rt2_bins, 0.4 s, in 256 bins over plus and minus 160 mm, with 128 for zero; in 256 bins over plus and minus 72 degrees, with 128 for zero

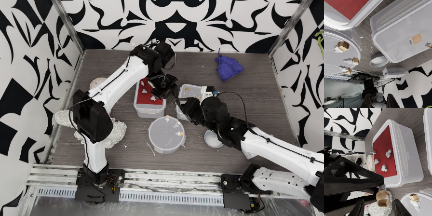R 262 -20 210, 65 64 -42, -11 -47 -88, 33. L 288 6 200, -16 -50 -85, 74 -63 23, 18. Camera -99 29 843, 47 3 -88, 5 -100 -1

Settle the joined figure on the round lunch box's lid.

0 120 117 129 127 126 128 162 131 131 126 129 128 129 255
